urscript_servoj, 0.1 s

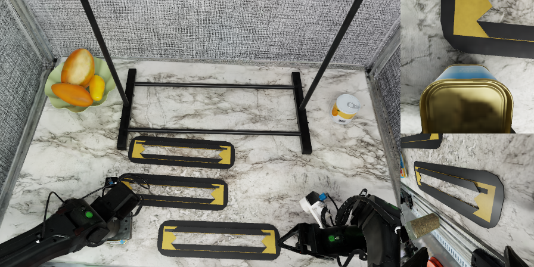R joints -31 69 32 -78 -39 -40, 116 -253 82, 5 70 -71, 1 -72 -70, 76. L joints -42 70 34 -43 -10 -43, 172 189 37, 25 1 -97, 3 -100 -1, 54. Camera -42 -30 893, 50 0 -87, 1 -100 0
servoj([-0.5452, 1.2028, 0.5666, -1.3625, -0.6840, -0.6962]) # right
rq_move(46) # right
servoj([-0.7345, 1.2170, 0.5861, -0.7587, -0.1715, -0.7506]) # left
rq_move(107) # left

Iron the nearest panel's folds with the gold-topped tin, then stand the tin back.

rq_move(45) # right
servoj([-0.7331, 1.2393, 0.5618, -0.7171, -0.1728, -0.7489]) # left
rq_move(137) # left
